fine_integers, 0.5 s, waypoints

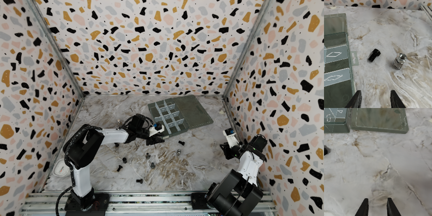R 246 -397 123, 68 24 -69, 33 -94 0, 25. L 308 -62 94, 2 -89 -45, -100 -4 4, 37. Camera -131 -47 883, 65 -2 -76, -1 -100 1
24629,-39733,12311,-27381,-4752,-11644,2458,30817,-6213,9419,15902,-14922,9374,3659

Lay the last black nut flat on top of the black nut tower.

24631,-39746,12324,-27386,-4769,-11667,2471,35351,1331,8669,18256,-14289,10119,3692
